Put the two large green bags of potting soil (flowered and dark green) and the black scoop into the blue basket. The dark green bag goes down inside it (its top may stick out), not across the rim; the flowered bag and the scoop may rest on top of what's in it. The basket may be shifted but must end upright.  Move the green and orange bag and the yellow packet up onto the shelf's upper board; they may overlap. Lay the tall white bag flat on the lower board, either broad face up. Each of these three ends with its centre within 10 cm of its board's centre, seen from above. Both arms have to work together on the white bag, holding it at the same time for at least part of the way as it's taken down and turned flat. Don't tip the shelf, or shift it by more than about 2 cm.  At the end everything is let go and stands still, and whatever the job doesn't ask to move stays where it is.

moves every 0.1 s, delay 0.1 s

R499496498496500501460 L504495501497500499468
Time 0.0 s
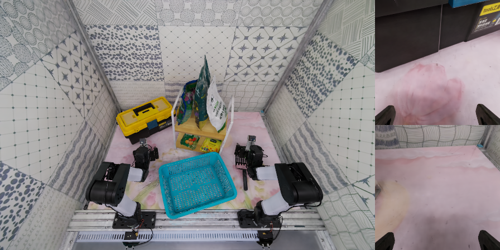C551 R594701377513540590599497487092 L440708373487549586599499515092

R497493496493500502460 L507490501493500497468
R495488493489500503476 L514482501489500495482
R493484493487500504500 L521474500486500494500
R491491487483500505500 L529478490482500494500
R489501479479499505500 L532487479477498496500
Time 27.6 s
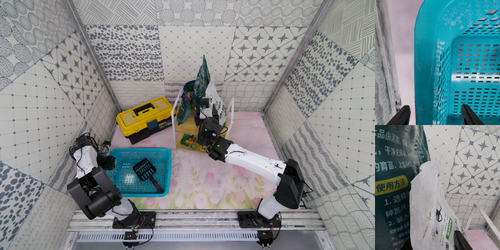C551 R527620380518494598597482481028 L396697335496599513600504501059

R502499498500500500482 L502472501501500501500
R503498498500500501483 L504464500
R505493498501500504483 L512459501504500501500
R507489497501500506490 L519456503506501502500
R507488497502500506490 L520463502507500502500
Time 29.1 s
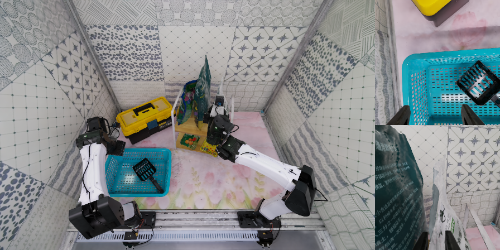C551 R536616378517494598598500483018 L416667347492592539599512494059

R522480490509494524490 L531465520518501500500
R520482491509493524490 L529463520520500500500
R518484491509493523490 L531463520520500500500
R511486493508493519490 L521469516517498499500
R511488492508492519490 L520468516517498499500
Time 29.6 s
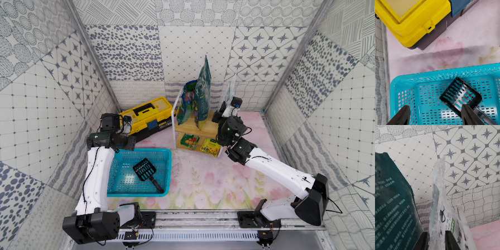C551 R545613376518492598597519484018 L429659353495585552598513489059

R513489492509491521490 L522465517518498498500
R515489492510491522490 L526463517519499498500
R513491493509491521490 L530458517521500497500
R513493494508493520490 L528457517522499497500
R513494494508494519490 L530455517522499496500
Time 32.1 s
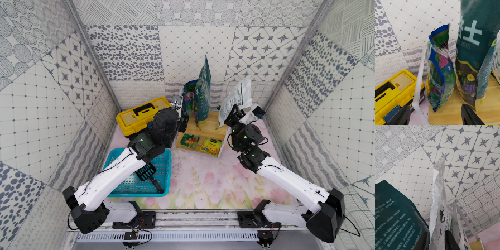C551 R557615373513485598584555498018 L493615367519523595597512477059

L531453501518498488500
L527454502517497488500
L521456503516497488500
L515459503514496489500
L511463502513497490500
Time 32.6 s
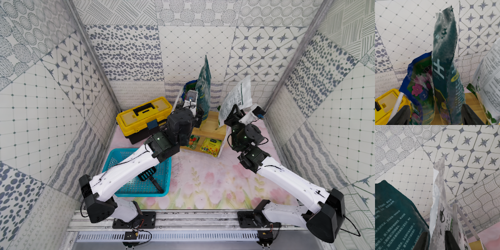C551 R557615373512485598584555498018 L506607368521508597597509478059

L506469500510497491500
L504473500509498492500
L503476500508498493500
L504477501507498493500
L505479501507499493500
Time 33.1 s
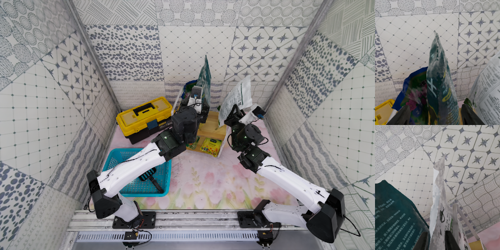C551 R557615373512485598584555498018 L511600370519498598598506481059

L505479500506499493500
L504480500506499494500
L504480499506499494500
L501483498505499495500
L500486498504500495500
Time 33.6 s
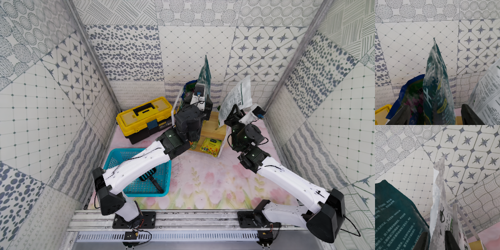C551 R557615373512485598584555498018 L513597371517493598598504483059

L499487498504500495500
L498487497504500495500
L499488498503500496500
L499489498503500496500
L499491498502500497500
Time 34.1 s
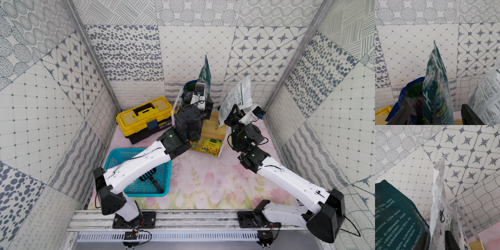C551 R557615373512485598584555498018 L514596371517492598599503483059

L499494498
L500497499
hold
hold
hold
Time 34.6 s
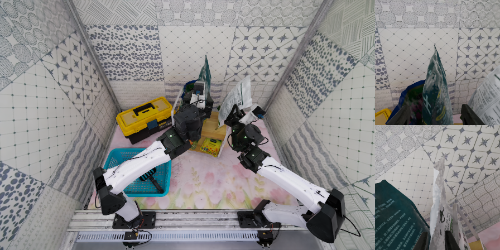C551 R557615373512485598584555498018 L513594371517489598599500483059

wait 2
R500499500500501500519 L502499507501501500500
R500499500500500500519 L503497515503501500500
R500499498500501500516 L505495523504501500500
R502500496 L505494529505502500500
R501500487 L505493529504502500500
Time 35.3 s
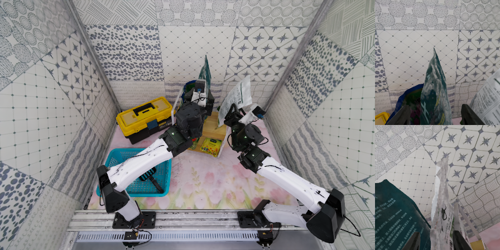C551 R556615373511485598584555499035 L515593375516487598599500484059

R500500478 L506492526504503500500
R500503469499501499500 L506492521503503500500
R502505466498501497500 L506495518502503500500
R506509470497499494500 L504497516501503501500
R507513475496497490500 L503499515
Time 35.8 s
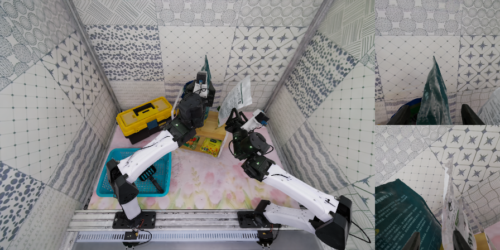C551 R555612363506482598582557505035 L516590384516483597599500483059

R511519483495494486500 L502502511
R509523488494490482500 L502504507
R510527493493487480500 L503506505499502502500
R511530495492486478500 L502506504
R508535494490484477500 L502506504
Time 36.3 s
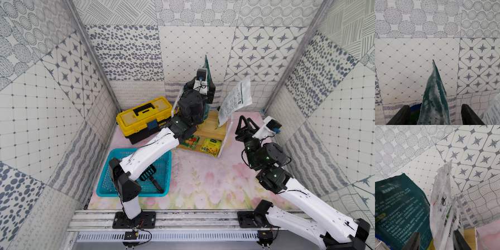C551 R562614354495482598587548513035 L517589386517482597598500482059

R505538492489482477500 L502506504
R503542489488481477500 L501506504
R502542488488481479500 L501506504
R496540491488483482500 L501505502
R493536491490485485500 L502504501
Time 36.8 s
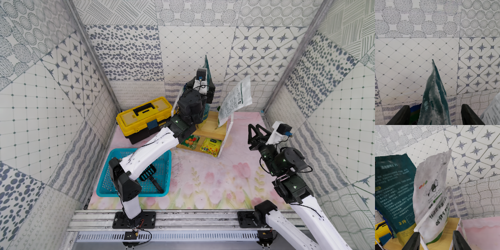C551 R571620349477491597592531525035 L517589387518482597598501481059

R493531490491487488500 L501504501
R497527490493490489500 L501503500
R500522492494492491500 L501502500
R500518495495494493500 L500502500
R500517496496495494500 L500502500
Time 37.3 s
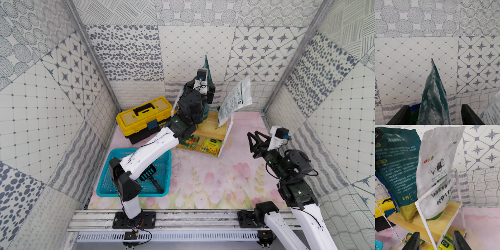C551 R570627345464501593591522535035 L517590387519483597598501481059

R500516496496496494500 L500502500
R502515495497497494500
R503515495497497494500
R503513497497498495500
R502512500497499496500
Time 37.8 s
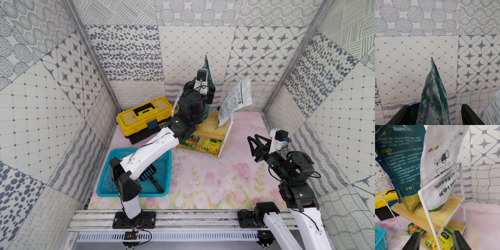C551 R571630343459505591590519540035 L517590387519483597598501481059

R501510502498500497500
R502508503498501497500
R503508503499502497500
R504507503499502498500
R504506503499502498500
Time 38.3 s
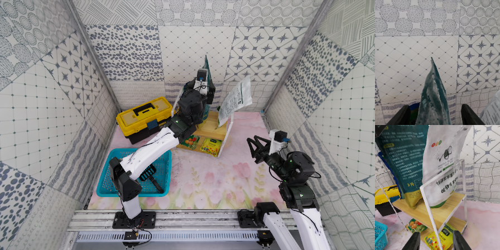C551 R570631342456506590589518542035 L517590387519483597598501481059

R504504503
R502501502
R501501502
R501501501
hold
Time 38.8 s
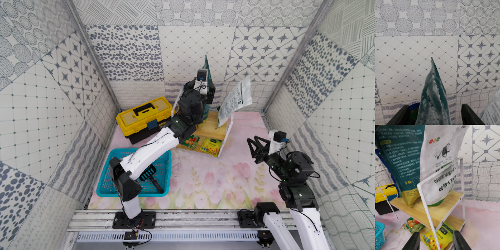C551 R571633342457507590590517541035 L517590387519483597598501481059

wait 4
L500500500500500500460
L500499500500500500460
L500499500500500500460
L500500500500500500475
L500500500500500500478
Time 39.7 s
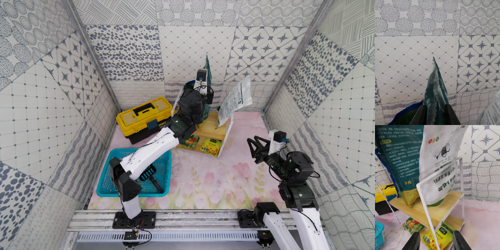C551 R571633342458507590590517541035 L517590387519483597598501481022

L500500500500500500479
L500500500500500500479
L500498500
L500497499
L501493498
L502489496
L501483494
L502478491
L500475485
L497472478502500498490
